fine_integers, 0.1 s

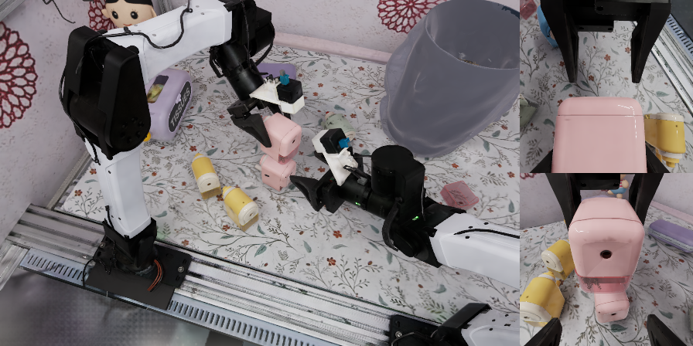R 225 12 149, 41 84 -35, 90 -44 0, 74. L 267 90 185, -31 -59 -75, -90 44 2, 55. Camera -134 -5 695, 50 16 -85, 28 -96 -2
22548,1156,14936,-18451,-11523,-12847,7351,26689,8999,18530,13194,-20871,4745,5497

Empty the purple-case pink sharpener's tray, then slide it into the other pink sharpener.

22757,1331,15856,-18298,-11324,-13085,7414,26675,9101,18836,13252,-20937,4859,2969
